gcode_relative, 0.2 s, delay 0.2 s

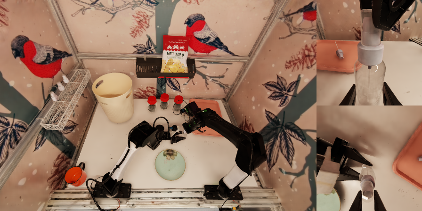R 328 -124 143, 27 13 -95, 50 -87 2, 16. L 335 -114 46, 6 -100 -3, -100 -6 -2, 36. Camera -153 78 916, 66 -1 -75, 1 -100 3

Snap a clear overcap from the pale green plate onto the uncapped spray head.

T1 G91 G1 X0.6 Y0.7 Z0.2 A0.3 B0.3 C-0.2 S40.2
T2 G91 G1 X-0.2 Y0.0 Z4.9 A0.0 B0.0 C0.0 S14.0
